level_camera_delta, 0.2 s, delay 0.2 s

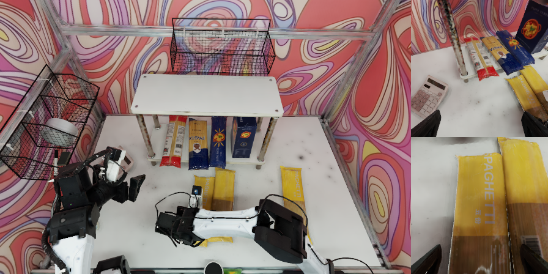R -19 846 336, 13 74 66, 99 -4 -14, 90. L -227 627 367, 33 50 80, 92 0 -38, 91. Camera 891, 1 78 63, 100 -1 0

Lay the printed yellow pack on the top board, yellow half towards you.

R496517503502501505501 L500500500500500500501
